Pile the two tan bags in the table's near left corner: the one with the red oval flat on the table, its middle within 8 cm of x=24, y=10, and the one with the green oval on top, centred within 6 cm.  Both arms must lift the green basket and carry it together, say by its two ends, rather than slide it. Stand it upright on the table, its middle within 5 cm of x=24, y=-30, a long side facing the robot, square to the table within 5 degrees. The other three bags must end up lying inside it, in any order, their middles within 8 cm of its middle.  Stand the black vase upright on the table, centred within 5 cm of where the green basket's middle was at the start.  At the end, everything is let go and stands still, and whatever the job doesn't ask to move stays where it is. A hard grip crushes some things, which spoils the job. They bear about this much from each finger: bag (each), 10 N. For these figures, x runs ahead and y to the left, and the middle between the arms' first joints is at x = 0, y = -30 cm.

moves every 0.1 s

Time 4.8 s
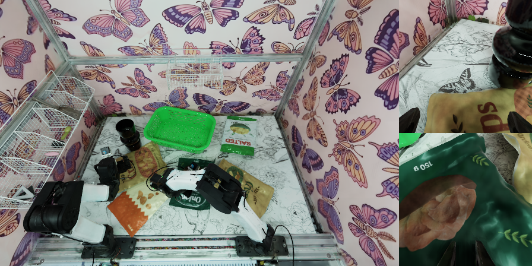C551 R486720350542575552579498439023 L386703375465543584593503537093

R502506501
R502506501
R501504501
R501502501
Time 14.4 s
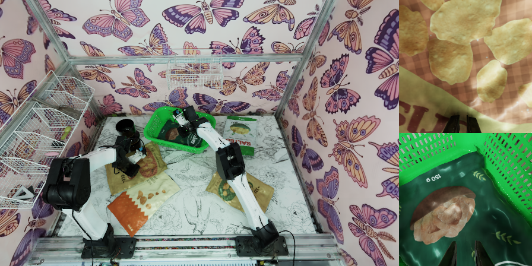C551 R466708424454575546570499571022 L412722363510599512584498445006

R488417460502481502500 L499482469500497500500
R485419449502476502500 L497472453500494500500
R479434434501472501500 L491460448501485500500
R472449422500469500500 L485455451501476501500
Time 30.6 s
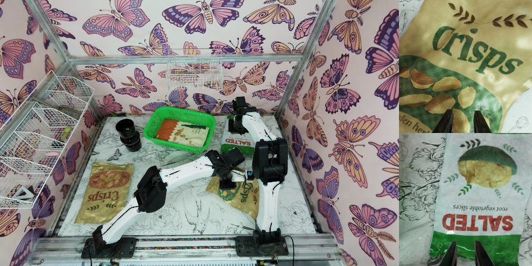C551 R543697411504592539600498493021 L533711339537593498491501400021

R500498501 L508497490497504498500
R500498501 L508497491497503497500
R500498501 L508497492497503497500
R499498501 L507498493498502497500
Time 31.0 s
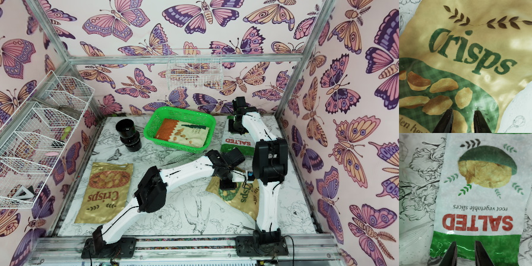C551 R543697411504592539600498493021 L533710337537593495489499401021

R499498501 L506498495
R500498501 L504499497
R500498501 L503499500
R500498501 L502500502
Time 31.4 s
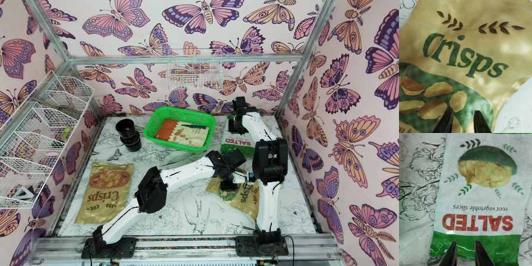C551 R543697411504592539600498493021 L534710336538592494487498401021

L502500503
R500498501 L501500502
R500498501
hold
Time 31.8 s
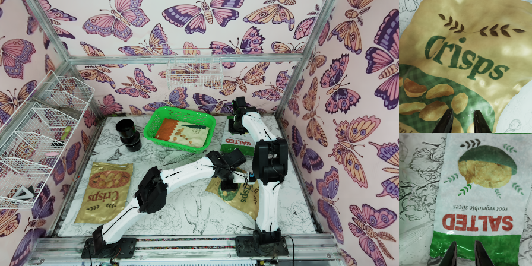C551 R543697411504592539600498493021 L535710336539592494487499401021

R499498501
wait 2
L501507500
L502513500
L503522500
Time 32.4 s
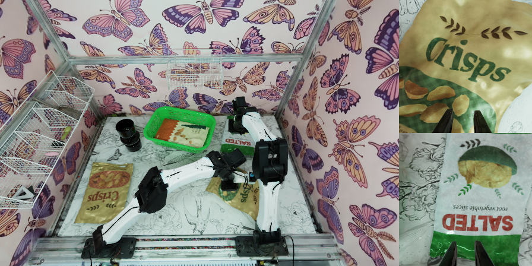C551 R543697411504592539600498493021 L536711336540592495487500401021

L502529500
L501531499
L501528499
L502522500
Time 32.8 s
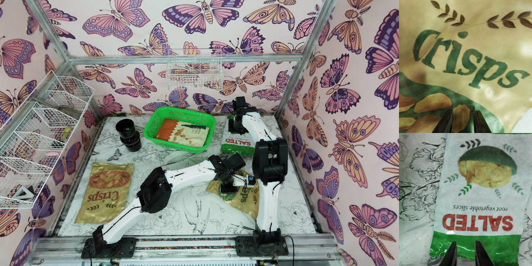C551 R543697411504592539600498493021 L536719336539592494487499401021

L502517500
L501512500
L500509500
L500507499
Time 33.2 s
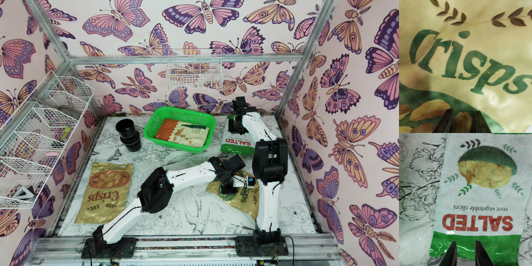C551 R543697411504592539600498493021 L536721337540592494487500401021

L499506499
L498506499
L498507499
L498506499
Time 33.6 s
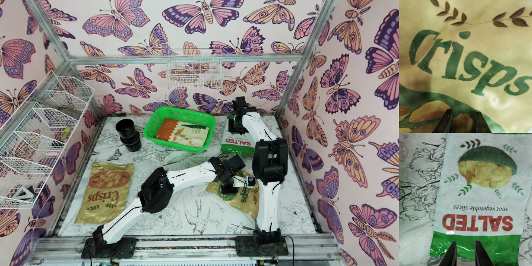C551 R543697411504592539600498493021 L536722337540592494487499401021

L498505499
L498502499
L499500500
hold
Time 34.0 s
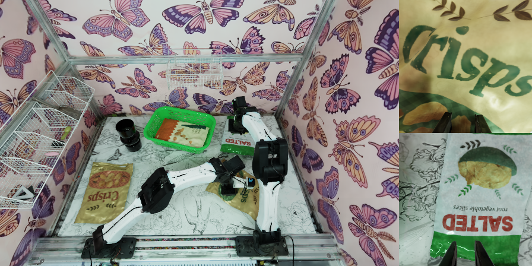C551 R543697411504592539600499493021 L536723336539592494488499401021

hold
hold
L500500501500499500486
L500500501500499500486
L499500499499500500493
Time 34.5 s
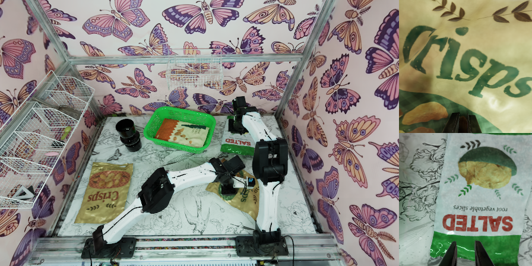C551 R543697411504592539600499493021 L536723336539592495488499401006

L499499499
hold
L499498499
L499494499
L500491499
L500479498
L500468499
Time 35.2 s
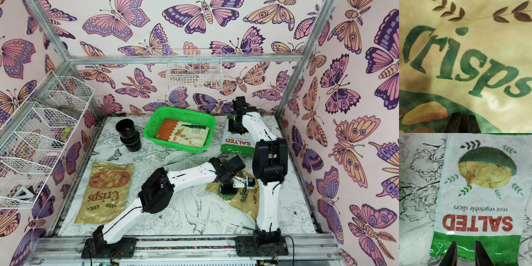C551 R543697411504592539600499493021 L536721336538592494488499401006

L501466499
L502468500
L500479499
L500483499
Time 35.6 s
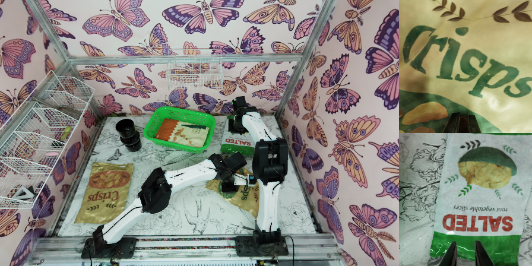C551 R543697411504592539600499493021 L536716336537593494488498401006

L502486500
L503486500
L504486501501500497500
L504485501501500497500
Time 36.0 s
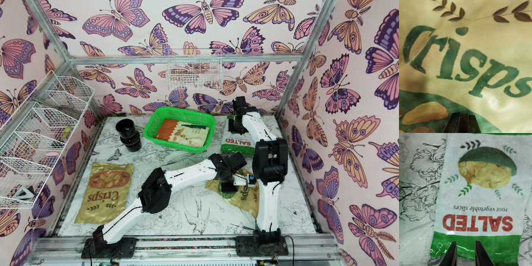C551 R543697411504592539600499493021 L535716336536593493488497401006

L504486501501500497500
L504487501501500497500
L503490501
L502492500
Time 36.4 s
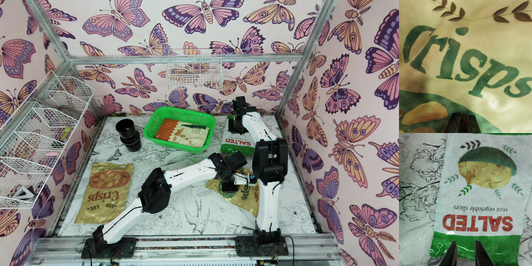C551 R543697411504592539600499493021 L536715336537593494488498401006

L501492500
L501492500
L501493500
L501495500
hold
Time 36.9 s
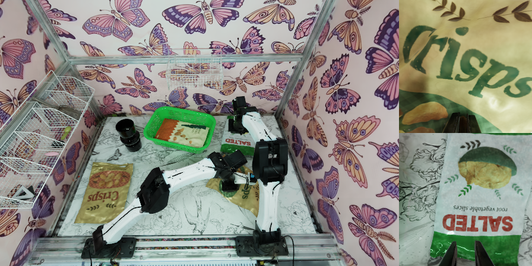C551 R543697411504592539600499493021 L536712336539592494488499401006

hold
L500502500
L500502500
L500502500
L500502500
L500502500
L500502500
L500502500
L500502500
L494499500500498500500
L488497500500495501500
L471488500500488501500
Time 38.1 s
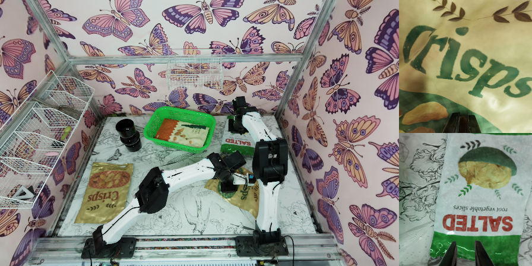C551 R543697411504592539600499493021 L533713335537593493491497401006

L459478502501482500500
L444473506503475499500
L439471513505469498500
L433482517505465498500
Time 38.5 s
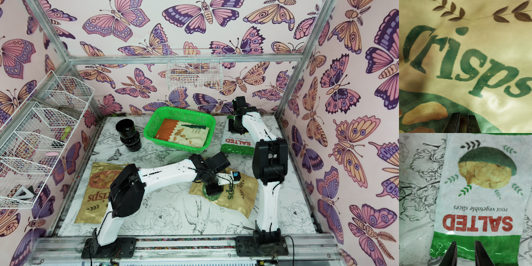C551 R543697411504592539600499493021 L514705332536593501513496401006

L431492517504462499500
L429501515503461500500
L428505514503460500500
L427505514504460499500
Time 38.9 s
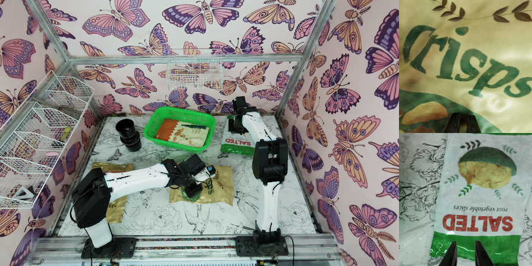C551 R543697411504592539600499493021 L490704334532594514547497412006

L426506514504460500500
L425507514504460500500
L424509513504461501500
L422510511503461501500
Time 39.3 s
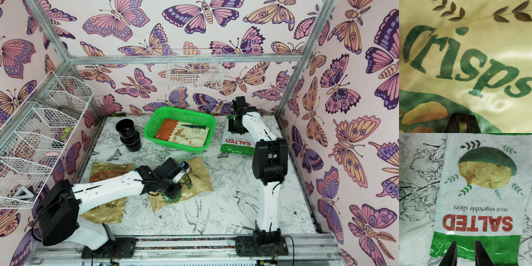C551 R543697411504592539600499493021 L466705336525593526577497436006

L421511509503461502500
L420510508502461502500
L419511506502462503500
L417511504501462504500
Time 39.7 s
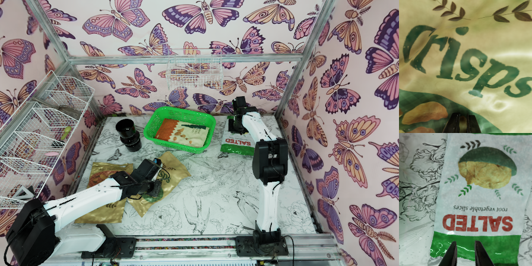C551 R543697411504592539600499493021 L442706339515592536596496471006

L415513500500463505500
L415513498498463505500
L415514496498464505500
L416514494497465505500
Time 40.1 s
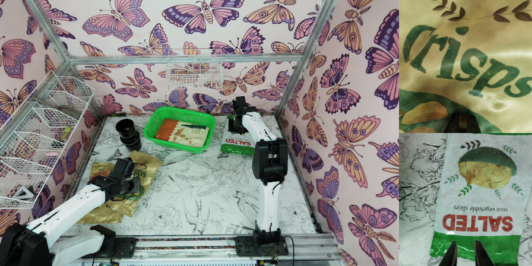C551 R543697411504592539600499493021 L416707341500591541599495512006

L417515493496466505500
L426518492496470505500
L435521492496475505500
L456524494496485504500
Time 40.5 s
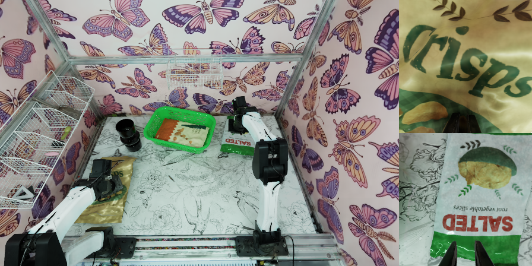C551 R543697411504592539600499493021 L392710341485592536589496546006

L471524496497491504500
L486517498498497504500
L492512499498500504500
L493508498498500503500
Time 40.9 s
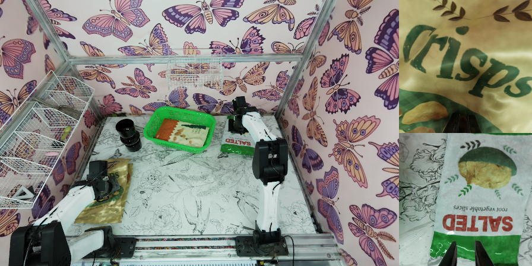C551 R543697411504592539600499493021 L389714341483592536586496551006

L493508496498500503500
L494508495497500503500
L495508495497500503500
L496507495497500503500
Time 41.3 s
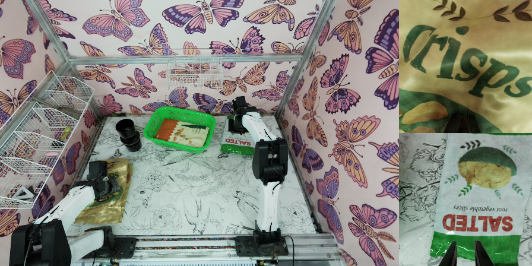C551 R543697411504592539600499493021 L388715341482592535586497550006

L496505496498500503500
L497502498
L498501499
hold
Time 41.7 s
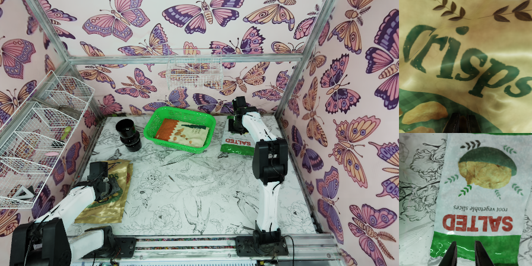C551 R543697411504592539600499493021 L387716340480592534586500550006

hold
hold
hold
R494498499500501500529 L500499500499500499516
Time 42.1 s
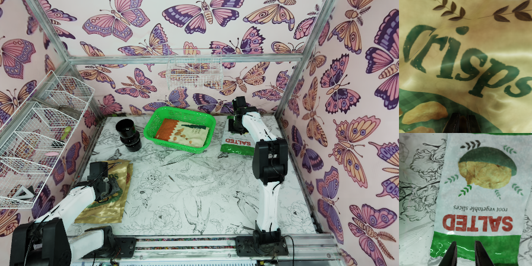C551 R543697411504592539600499493028 L387716340480592534586500551009

R488495499500502500529 L500499500499500499516
R471487498500505500515 L501491500500500499509
R456482496499508500500 L502483502
R441483493498512499500 L506462510501503500500
